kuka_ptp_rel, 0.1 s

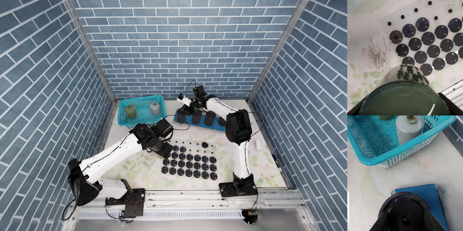R joints 18 125 105 -34 -31 -36, 492 -44 138, 30 65 -70, 90 -43 -2, 43. L joints -52 75 73 -70 -5 -16, 181 99 201, 25 -17 -95, -58 -82 -1, 78. Camera -154 53 883, 63 -3 -78, -6 -100 -1

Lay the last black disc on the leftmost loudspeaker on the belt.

R: PTP_REL {A1 -0.12, A2 0.14, A3 -0.03, A4 0.27, A5 -0.17, A6 -0.10}
R: GRIP(37.1)
L: GRIP(66.3)
